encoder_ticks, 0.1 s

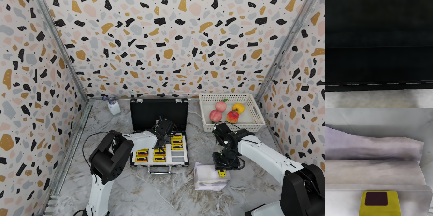R joints 20 85 58 -64 -1 19, 223 -218 87, -1 0 -100, 4 -100 0, 47. L joints -37 119 75 -13 -23 -30, 431 63 31, 64 1 -77, 2 -100 0, 67. Camera -126 47 873, 67 0 -74, 1 -100 0
2281,3010,2707,1320,2035,2260,47,1624,3403,2899,1900,1783,1702,67

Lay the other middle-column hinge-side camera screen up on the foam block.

2276,2944,2759,1275,1989,2216,48,1626,3404,2900,1894,1786,1702,47
